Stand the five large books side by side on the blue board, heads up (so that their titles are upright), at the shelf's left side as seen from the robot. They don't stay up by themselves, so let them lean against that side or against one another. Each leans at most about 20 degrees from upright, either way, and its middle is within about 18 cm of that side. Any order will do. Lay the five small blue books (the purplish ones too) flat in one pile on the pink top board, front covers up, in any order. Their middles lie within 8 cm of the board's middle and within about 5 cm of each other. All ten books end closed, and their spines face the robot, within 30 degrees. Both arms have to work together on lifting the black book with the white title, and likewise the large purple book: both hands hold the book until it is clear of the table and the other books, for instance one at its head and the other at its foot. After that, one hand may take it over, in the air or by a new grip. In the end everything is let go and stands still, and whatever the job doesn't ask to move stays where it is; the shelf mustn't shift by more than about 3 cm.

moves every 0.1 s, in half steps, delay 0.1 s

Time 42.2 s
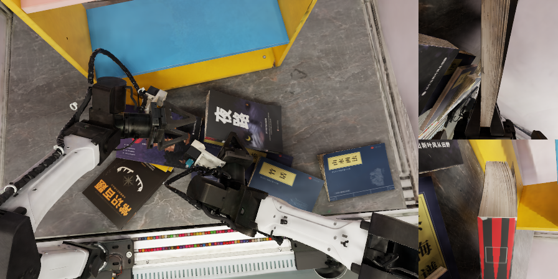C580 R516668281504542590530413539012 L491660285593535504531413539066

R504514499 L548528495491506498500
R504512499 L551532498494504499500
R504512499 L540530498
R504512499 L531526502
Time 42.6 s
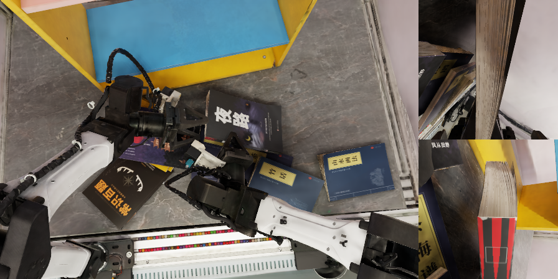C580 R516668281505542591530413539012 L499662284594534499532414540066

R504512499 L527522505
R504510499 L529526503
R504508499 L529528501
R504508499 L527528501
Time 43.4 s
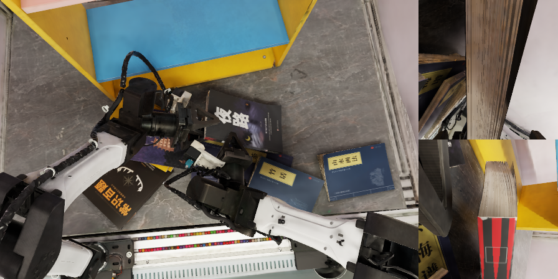C580 R516668281505541591529412538011 L504663285594534500531414540062

R502508498 L507526495496500503479
R502506498 L505528493496500503469
R502506498 L504530491494502503479
R501508496 L504528491496502503470
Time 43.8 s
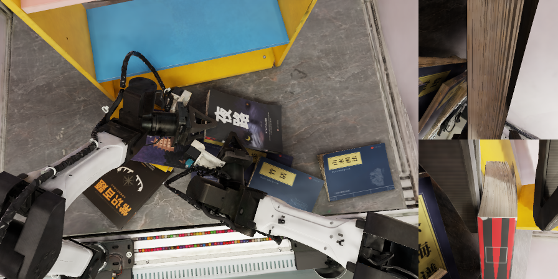C580 R516668282505541591530412538011 L504664285594534501531414541025

R504508497495498497490 L506520491498502500481
R501508496495498495490 L507516493498502498489
R501508496495498495490 L507516493496502499489
R501508496495498497490 L507516493494502499489
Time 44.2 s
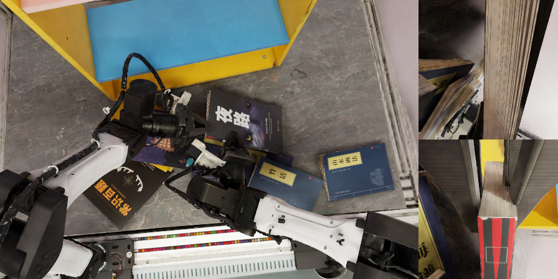C580 R516668282506541591531412537011 L503665285594534501531413539012

R501508496495498497490 L507516493492502500490
R499506496495498497490 L505514493492500502490
R497506496 L502512491492500502490
R495506497 L500512492493500503490
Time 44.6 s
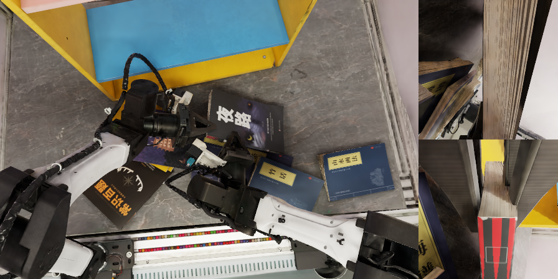C580 R517668282507541591530412537011 L504666285594533501530413538012

R495504497 L500512492493500503490
R495504497 L500512492493500503490
R495504497 L500510492493500503490
R495504497 L500510492493500503490
R495504497 L501510494493500503490
R495504497 L501510494493500503490
R493504497 L499510494493500503490
R495504497 L499510494493500503490
R495504497 L499510494493500503490
R495504497 L499508494494500503490
R493504497 L499508496
R493504497 L499508496
R495504497 L499508496
R493504497 L499508496
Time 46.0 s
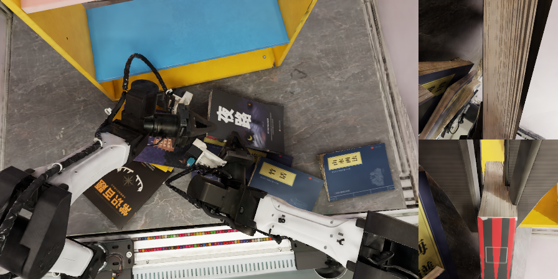C580 R517668282507541591530412537012 L504666285594533501530413538012

R493504497 L499506496
R493504497 L499506496
R493504497 L499506496
R493504497 L499506496
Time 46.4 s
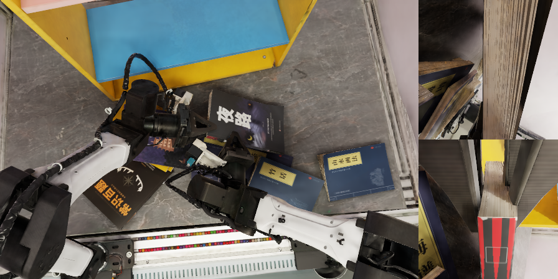C580 R517668282507541591530412537012 L504666285594533501531413538012

R493504497 L499506496
R493504497 L499506496
R493496497 L499498496
R493488497 L499490496
R493474497 L499476496
R494460499 L499462496
R492442500 L498444498
R491428504 L496426501
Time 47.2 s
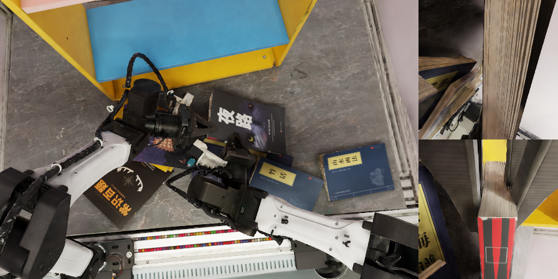C580 R518668281507545589528413541011 L505666284593536499533415542012

R489418506507498503490 L495416505507498495490
R490408510513500502490 L498406509513500491490
R492406514518502499490 L498406513518500490490
R493404518522502496490 L501404516522502488490
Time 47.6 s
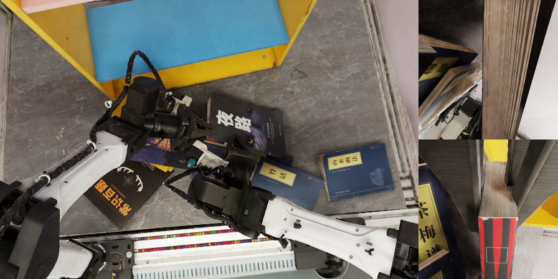C580 R517665279503553585531418549011 L504663282592540497536421550012

R496410521526502495490 L501410518526502485490
R496414523529504492490 L504416520530502484490
R499418525531504492490 L504420522531502482490
R499418527533504492490 L505420524533502481490
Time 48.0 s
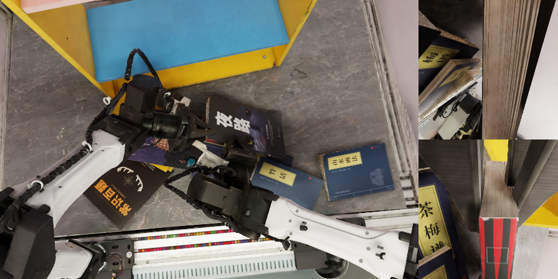C580 R516664278502556583532421552011 L504661281591541496537424553012

R499418527533504492490 L505420524533502481490
R499418527533504492490 L505420524533502481490
R499422527533504492490 L505424524533504481490
R501434524531504492490 L507436523531504484490
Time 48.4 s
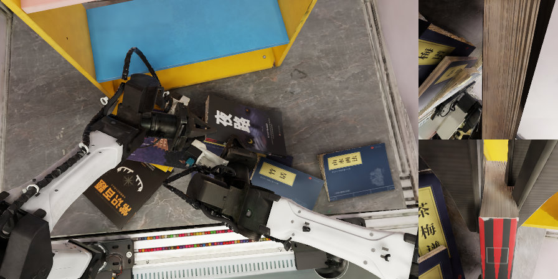C580 R516660279502553584530419550011 L503657282592540498535422551012

R504450520526506495490 L510452518526504487490
R503466516520506496490 L509468513520504488490
R500476510516504499490 L508478511515504491490
R500484508513504502490 L505484507511504494490
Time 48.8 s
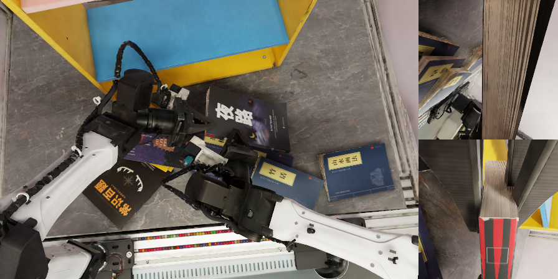C580 R517655281505546589527414543011 L504652284593536500533416544012

R497490505507504505490 L505490503507502497490
R496496501503502506490 L502496500
R494502499501500506490
R494504499499500506490 L502504498
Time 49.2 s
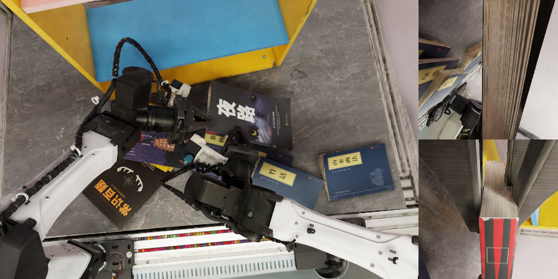C580 R517653282507543590527412540011 L504651285594535501531414541012

R493504497499500506490 L500504498
R493504497497500507490 L500506498
R493506497497500507490 L500506498
R493506497497500507490 L500506498
R493504497497500507490 L500506498
R493504497497500507490 L500506498
R493504497497500507490 L500506498
R493506497497500507490 L500504498498500500526
R493504497 L500502498498500500526
R496504499 L491498498498500500532
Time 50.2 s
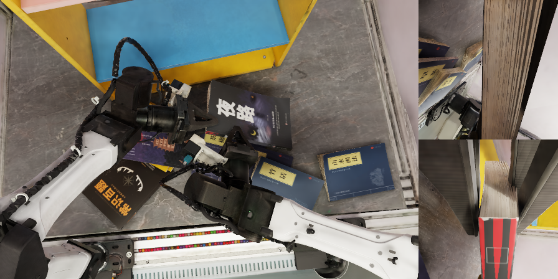C580 R516653281505542591527412539011 L505650284594534499531415542026

R513504506 L477496509502498502512
R520504508498506498490 L447484512505496503510
R520504506499506496490 L423472515507494503500
R519504504499504496490 L420472518509494504500
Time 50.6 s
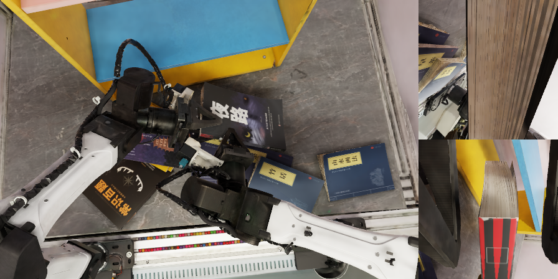C580 R514653281502543590530413540012 L503648282594533496531416544050

R515504501 L419472502509496504500
R510502500 L421478483507500505500
R510502498 L435490480505500505500
R487488496504500511490 L430506485512496518500
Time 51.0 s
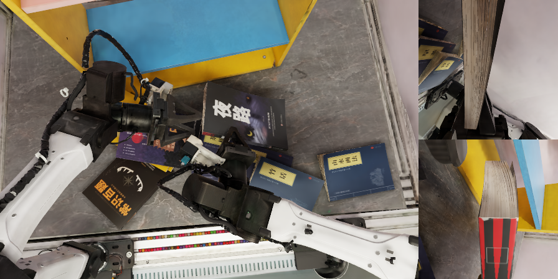C580 R515653281504543590529413540012 L492641281595532499530415543051

R466474494508500529490 L424522488518492529500
R444460495512500542490 L404532490522488541506
R426446494515500554490 L392538490526486550506
R436448496513500544490 L415540494521490543500
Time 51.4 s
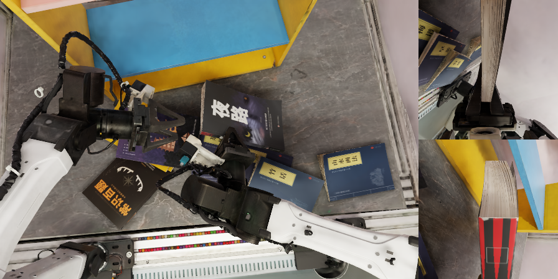C580 R512652281501542591537416539012 L484640279592540503535415538056

R431444501515502546490 L415544490517494544500
R429446502515504546490 L406546488517496548500
R435454500514502540490 L411542491514496542500
R431446499514504542490 L406536486517496546500
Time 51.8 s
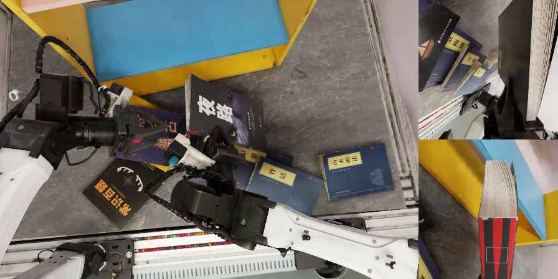C580 R504646280493538592552423536012 L473642277584553510547418533057

R429440500515504546490 L401536483515498548500
R431442501516504542490 L405536484513498544500
R427440500517504546490 L399534481513500546505
R427438500515504546490 L394536478512502549505
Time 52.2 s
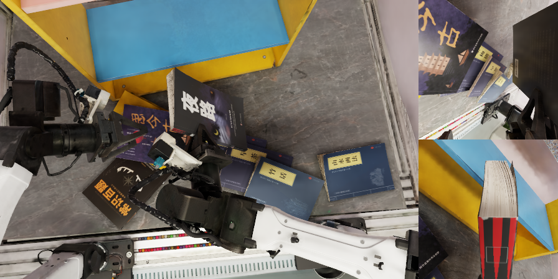C580 R494640280487532594565431532012 L461644276574565518559425528059

R429440500515504546490 L398534477511502547500
R426436498513504548490 L393530476512502549500
R426436498513504548490 L391528472512504549500
R430438497513504546490 L395528474509504547500
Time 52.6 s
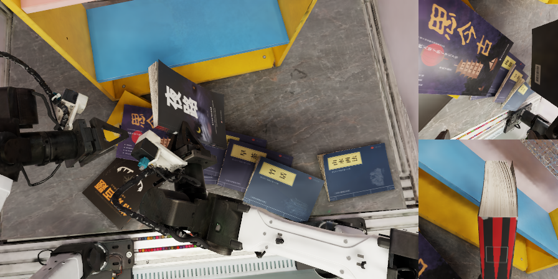C580 R485635281484525596576442528012 L448645274562575524571433524061

R430438495513504548490 L391524472508504549500
R429440493513504548490 L388522471508504551500
R436444494511504545490 L395520474507504547500
R436444494511502547490 L393518472508504549500
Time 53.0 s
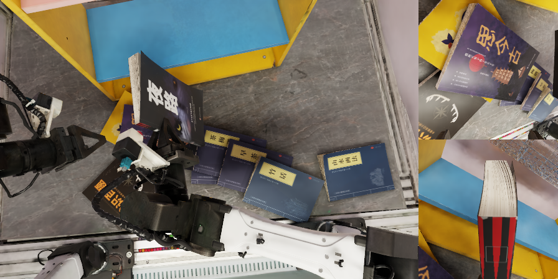C580 R476629281482518597585453524012 L435646272548582532581445521061

R437442492511502547490 L390518470506506552500
R444448493510500543490 L401516472503504546500
R443448491508500543490 L396512469503504548500
R443448489508498543490 L392510468504504550500
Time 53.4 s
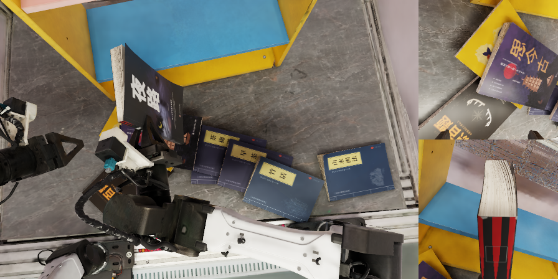C580 R470625281482512598590463521012 L425645270535586538588456518061

R451454491508498539490 L407510471501504545500
R453456489508498539490 L409508471501504545500
R457460488507496535490 L411506474499504545500
R459462490506496531490 L420508477497502539500
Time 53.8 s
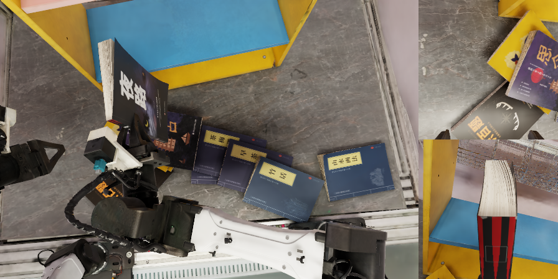C580 R464621281482506598595475519012 L413644267519588543594471517061

R463464489506494529490 L424506478497502539500
R465466488506494529490 L429504479497500535500
R465468488505494527490 L429504479497500535500
R467472488505494524490 L439506481496500529500
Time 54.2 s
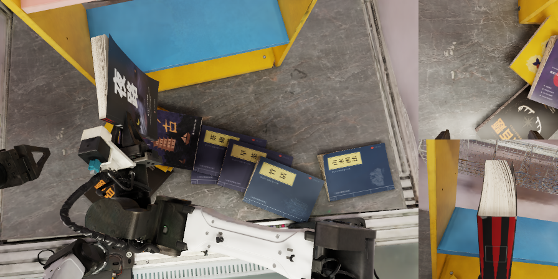C580 R462619281483504598597482518012 L406642266509588546597482517061

R469472486504494522490 L446508482495500527500
R471474487504492520490 L448508482493500526500
R471474487504492520490 L448510482492498524500
R471476487504492520490 L450510481492498524500
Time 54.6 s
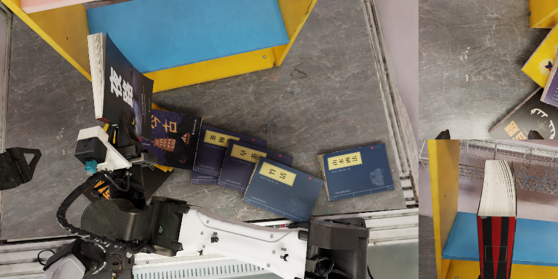C580 R461618281483502599597485517012 L403641265504588548598487516061

R471478487506492519490 L450510481492498524500
R471478487506492519490 L449508479492498524500
R473478487505492517490 L453510481492498520500
R473478487503490516490 L460514483491498518500
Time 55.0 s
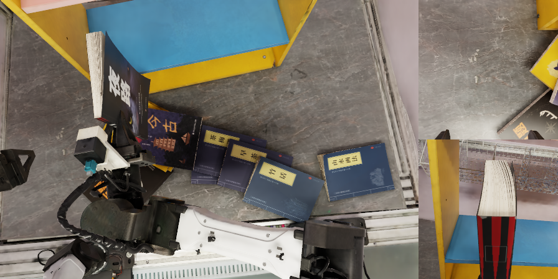C580 R460618281484501599598488516011 L400641264499587549598492517061

R475478487503490514490 L466514484491498516500
R475478487503490514490 L469514486491498514500
R475480487502490512490 L468516484491498514500
R475480487502490512490 L469518486488498512500
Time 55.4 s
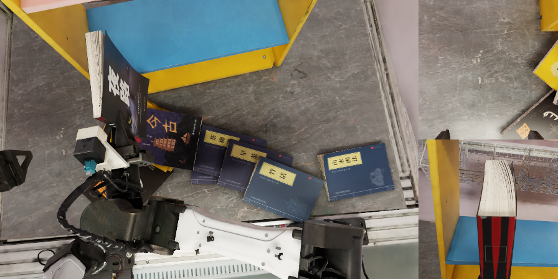C580 R460617281484501599598489516011 L399640264497587549598493517061

R479484488504490511490 L473518487490498510500
R484490491503492507490 L484516491491498508500
R489498496503494504490 L491514494494500503500
R494502499 L495508497
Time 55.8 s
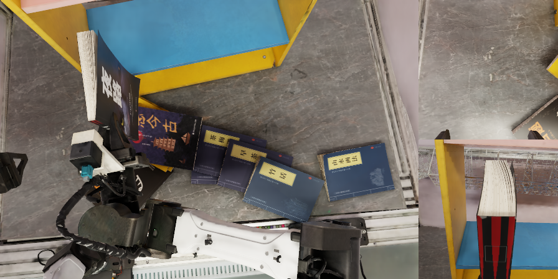C580 R457615279481498598598495519011 L396642262492589546598500517061

R496504501 L498504500
hold
R500504500
R502504500
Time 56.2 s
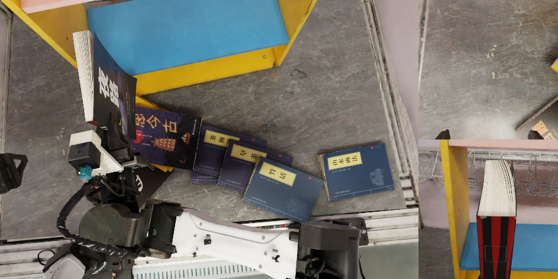C580 R457614279480498598598495520011 L395642262492589545599500517061

R502506502
R502506502
R502504502
R502504500
R502504502
R499504504495502497490
R498504509493502497490
R495502517493502497490
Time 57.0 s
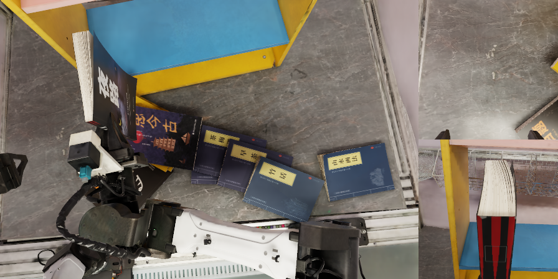C580 R457616279480499598598493520011 L395642262492589545599500517061

R495494527
R492490534
R492492544
R492492553
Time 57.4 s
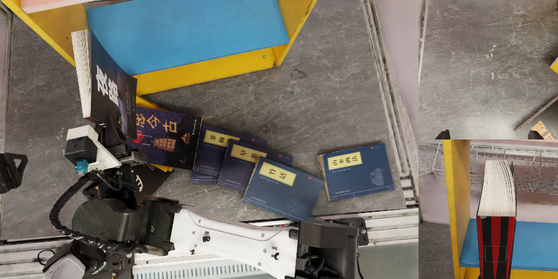C580 R455616282479501598598493521011 L395642263492589545599500517061

R490490555
R488488563
R485486570
R482484577
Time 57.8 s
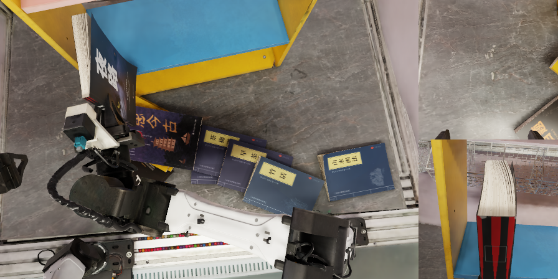C580 R454617292480501598598492520012 L395642263493589546599500517061

R483486579
R482486577
R484488576
R484486574
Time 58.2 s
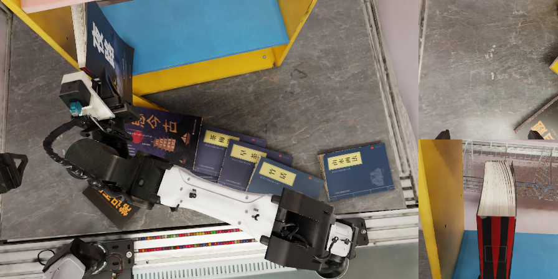C580 R451618304481501598598492519012 L395642263493589546599500517061

R484486576
R484484576
R486484576
R480488563500498500490
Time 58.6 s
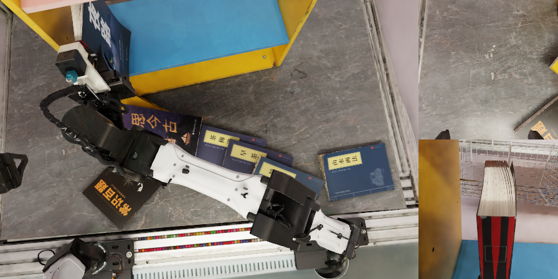C580 R448618315480502598598492520012 L395642263493589546599500517061

R473492552502498498490
R466498525503498493490
R465500509502500489490
R469498496502500487490
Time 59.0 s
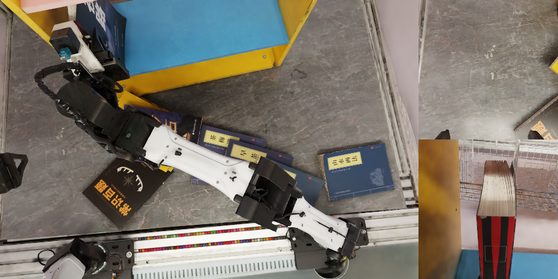C580 R443620323480501598597490520012 L395642263493589546599500517061

R476496494502502489490
R482502491502502491490
R486504491500502492490
R486508491501502494490
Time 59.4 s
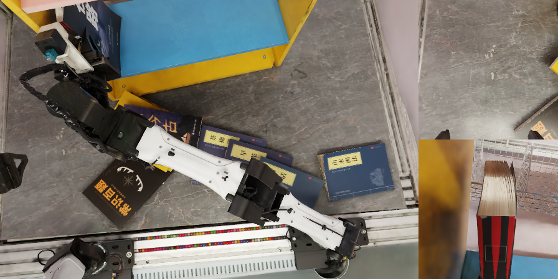C580 R440620323479501598597485521012 L395642263493589546599500517061

R484512491501502494490
R484514491501502494490
R482518491498502492490
R486518492498502492490
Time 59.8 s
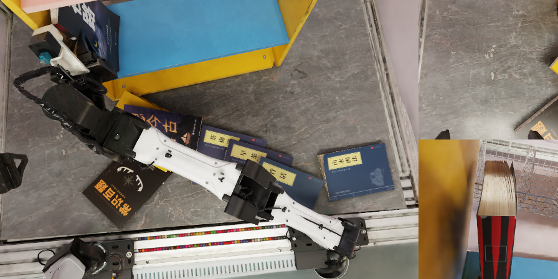C580 R438620323480500598596482520012 L395642263493589546599500517061

R491518494497500494490
R495518495497500494490
R495520495497500494490
R495520495497500494490
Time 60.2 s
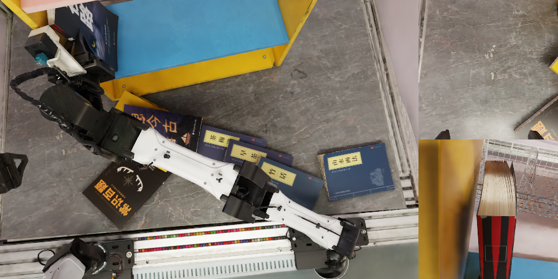C580 R437620323480499598596482520012 L395642263493589546599500517061

R495518495
R497518494
R497518494
R497518494
R497518496
R497518496495500497490
R497518496495500495490
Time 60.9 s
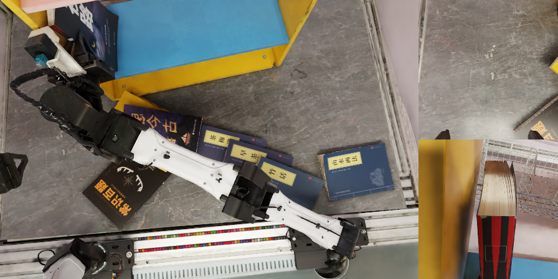C580 R437620322480499598596482519012 L395642263493589546599500517061

R497518496495500497490
R495518497495500497490
R495516497495500497490
R495516497495500495490
R495516497497500494490
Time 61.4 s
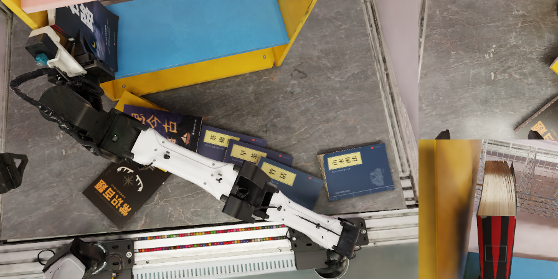C580 R438620322481500598597483519012 L395642263493589546599500517061

R495516497
R494514499
R494514499
R496514499
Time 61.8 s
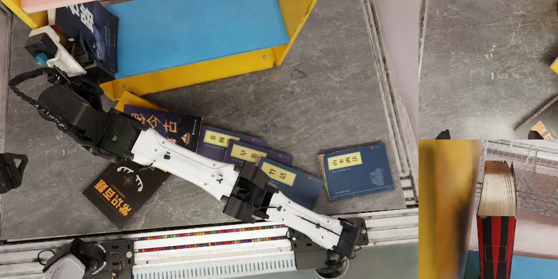C580 R437620322480501598596482519012 L395642263493589546599500517061

R496514499
R496514501
R496514501
R498512500
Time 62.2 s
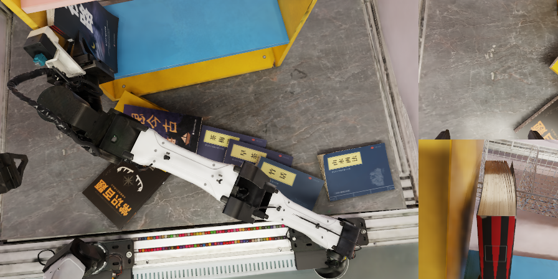C580 R437620322480501598596482519012 L395642263493589546599500517061

R498512500
R498512500
R498512502
R498512502
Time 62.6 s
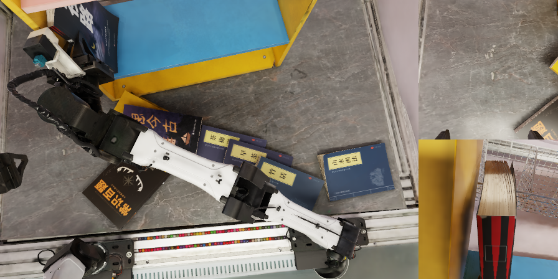C580 R437620322481500598596481519012 L395642263493589546599500517061

R498512502
R498512502
R496510503499498496514
R496508503499498494511
R498506498499498494509
R489500494501492494500
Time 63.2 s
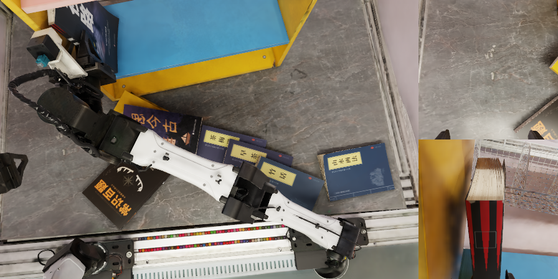C580 R439622322485501599597481515021 L395642263493589546599500517061

R491482465504488497500
R498464435505486503500
R496434438508484509500
R504370428514484530500
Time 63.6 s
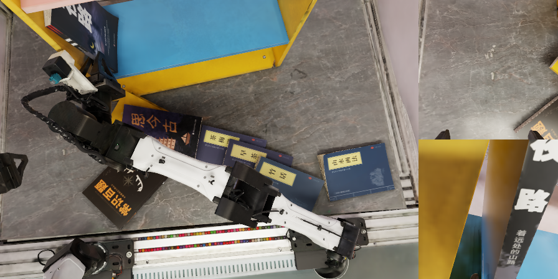C580 R440639318488510599593466515022 L395642263493589546599500517061

R500342445516486540500
R505338464516490542500
R516316501520498549500
R531312524520504551500
